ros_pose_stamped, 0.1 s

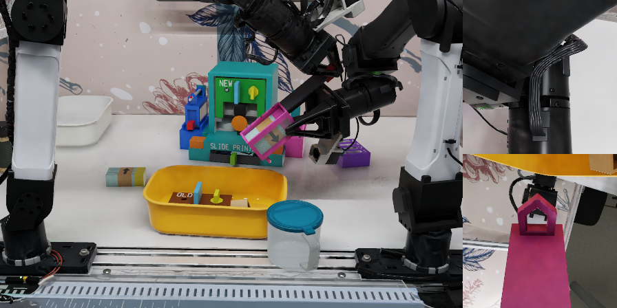R 158 -103 176, -34 91 -23, -90 -38 -21, 34. L 164 -171 272, 42 -69 -59, -90 -37 -21, 14. Camera -704 -27 467, 93 2 -37, 3 -100 0
right_pose: {position: {x: 0.1577, y: -0.1025, z: 0.1761}, orientation: {x: -0.688, y: 0.378, z: 0.468, w: 0.407}}
right_gripper: {position: 0.0343}
left_pose: {position: {x: 0.1639, y: -0.1713, z: 0.2715}, orientation: {x: 0.712, y: -0.535, z: 0.423, w: 0.169}}
left_gripper: {position: 0.0136}

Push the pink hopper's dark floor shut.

right_pose: {position: {x: 0.1577, y: -0.1027, z: 0.1759}, orientation: {x: -0.688, y: 0.378, z: 0.467, w: 0.407}}
right_gripper: {position: 0.0226}
left_pose: {position: {x: 0.1629, y: -0.1660, z: 0.2678}, orientation: {x: 0.712, y: -0.535, z: 0.423, w: 0.169}}
left_gripper: {position: 0.0022}
